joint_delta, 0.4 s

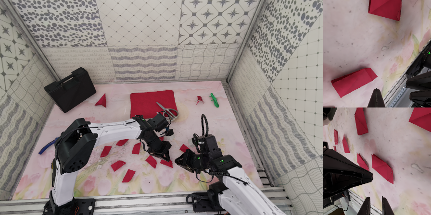R joints 18 40 18 -33 -33 48, 149 -158 70, 27 67 -69, -23 -65 -72, 16. L joints -55 121 86 -40 35 -28, 174 -111 48, -37 -51 -78, -39 -67 63, 0. Camera -106 -68 794, 62 -3 -79, -5 -100 0

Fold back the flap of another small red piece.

R561510453551549550501 L509468431558496492500
